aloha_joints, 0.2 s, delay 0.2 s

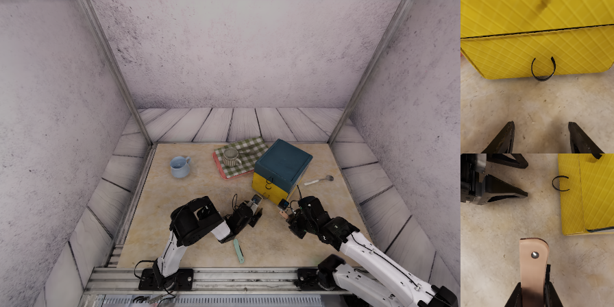R joints 31 46 31 -40 1 -22, 199 -190 118, 50 27 -82, 73 -65 22, 22. L joints -57 119 41 51 -15 -5, 297 -65 32, 70 -58 -43, -66 -75 -6, 48. Camera -129 57 903, 66 0 -75, 0 -100 0
[-0.997, 2.075, 0.720, 0.892, -0.269, -0.085, 0.51, 0.545, 0.810, 0.548, -0.704, 0.017, -0.378, 0.24]

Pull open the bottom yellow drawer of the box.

[-1.012, 2.109, 0.736, 1.010, -0.297, -0.127, 0.52, 0.531, 0.791, 0.536, -0.655, -0.006, -0.392, 0.00]
